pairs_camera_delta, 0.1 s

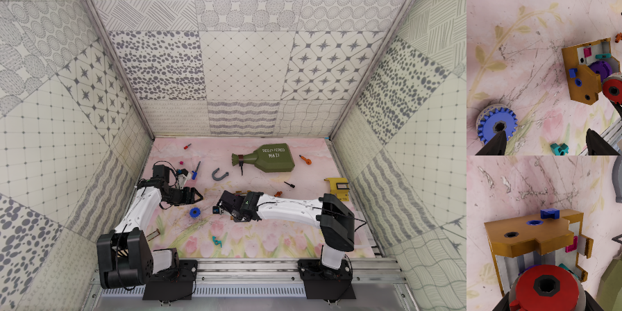R 31 225 832, -5 15 99, -3 -99 15, 53. L -168 189 822, 59 29 75, 81 -23 -55, 68. Camera 882, 0 -63 -77

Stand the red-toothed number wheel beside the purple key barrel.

R: position x=+7 y=+4 z=+3 rotation rx=-0.4 ry=+1.5 rz=-1.2 grip=-41 | L: position x=+0 y=+0 z=+0 rotation rx=-0.1 ry=+0.0 rz=+0.0 grip=+1
